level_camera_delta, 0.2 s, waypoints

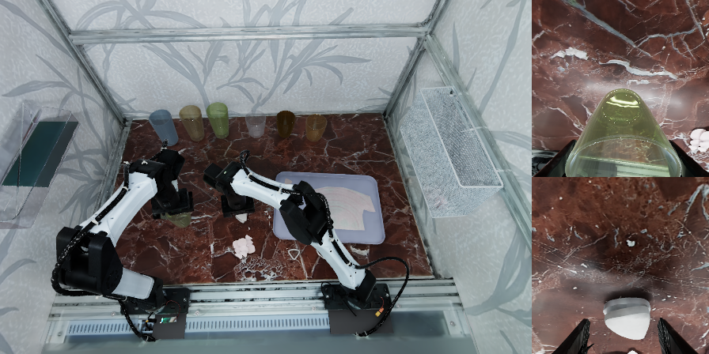R -99 929 407, 1 100 -1, 99 -1 17, 58. L -285 841 368, 0 100 -1, 97 0 24, 72. Camera 963, -1 86 51, 100 1 0

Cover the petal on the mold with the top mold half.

R507472498500500500501 L500500500500500500480
